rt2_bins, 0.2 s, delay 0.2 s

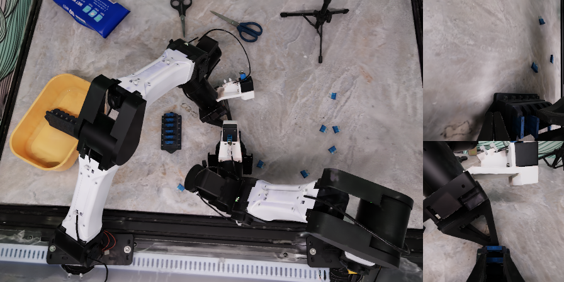R 264 -27 52, 92 -4 -40, -3 -100 3, 17. L 307 -23 19, -43 -56 -71, -82 -9 57, 0. Camera -2 -5 845, 31 3 -95, 1 -100 -3

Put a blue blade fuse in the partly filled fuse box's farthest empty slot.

0 129 128 130 129 128 128 175 128 128 128 128 128 128 254
